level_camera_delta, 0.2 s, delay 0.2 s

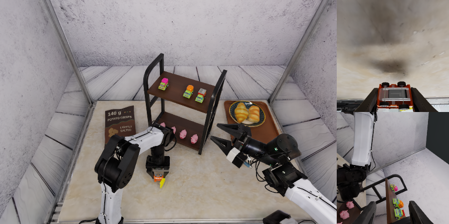R 161 516 376, -91 -17 38, 30 -90 31, 46. L -45 851 378, 1 94 -33, 100 -1 -1, 42. Camera 893, 0 74 67, 100 0 0

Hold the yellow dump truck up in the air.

R500500500500500500501 L506479495503553499489
